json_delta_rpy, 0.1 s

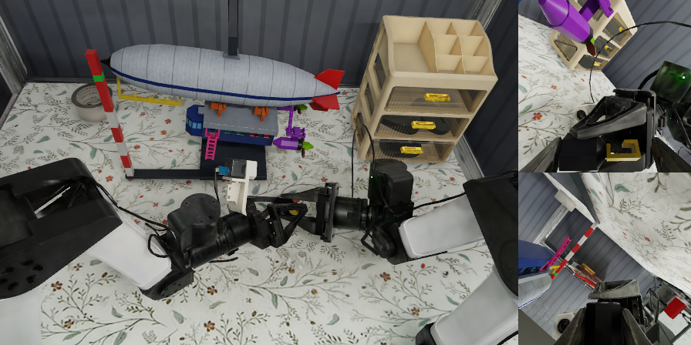R 278 -95 101, 29 93 -22, -75 8 -66, 29. L 263 -90 123, 50 -86 -8, -62 -42 66, 82. Camera -122 2 696, 63 -6 -78, -4 -100 5

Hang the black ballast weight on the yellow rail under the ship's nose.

{"right": {"position": {"x": 0.5, "y": -0.4, "z": 0.2}, "grip": 0.22}, "left": {"position": {"x": -0.4, "y": 0.7, "z": 0.0}, "grip": 0.94}}
